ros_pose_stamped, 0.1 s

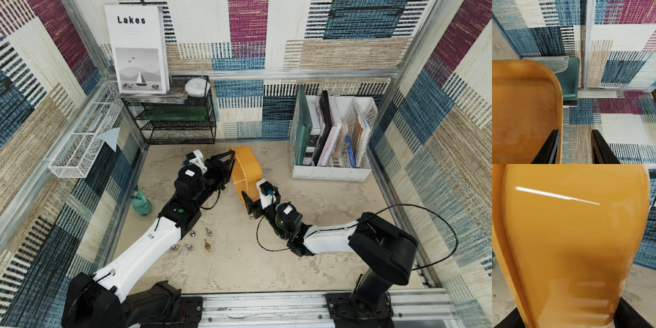R 334 26 194, 85 52 -2, 52 -85 1, 71. L 366 97 330, 84 -54 -6, 2 -8 100, 34. Camera -106 52 891, 62 0 -78, -2 -100 -1
right_pose: {position: {x: 0.3342, y: 0.0263, z: 0.1941}, orientation: {x: -0.688, y: -0.196, z: -0.674, w: 0.187}}
right_gripper: {position: 0.0709}
left_pose: {position: {x: 0.3663, y: 0.0974, z: 0.3296}, orientation: {x: 0.648, y: 0.330, z: 0.345, w: 0.594}}
left_gripper: {position: 0.0339}

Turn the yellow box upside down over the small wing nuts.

right_pose: {position: {x: 0.3353, y: 0.0233, z: 0.1940}, orientation: {x: -0.690, y: -0.188, z: -0.676, w: 0.180}}
right_gripper: {position: 0.0626}
left_pose: {position: {x: 0.3337, y: 0.1518, z: 0.3128}, orientation: {x: 0.611, y: 0.422, z: 0.307, w: 0.595}}
left_gripper: {position: 0.0335}
